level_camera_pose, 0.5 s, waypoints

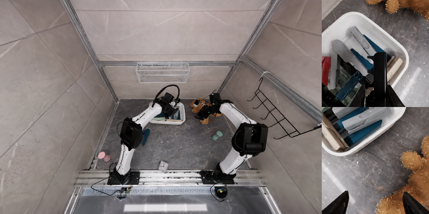R 321 656 472, -35 88 32, 67 -1 75, 79. L 100 641 486, 46 82 34, 61 -1 -79, 29. Camera 801, 0 76 64, 100 0 0
R580664368465588532567499575079 L525660371546582534561499421029

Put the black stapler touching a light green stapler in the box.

R589665367464588532568501573080 L534664377545582535561500421000
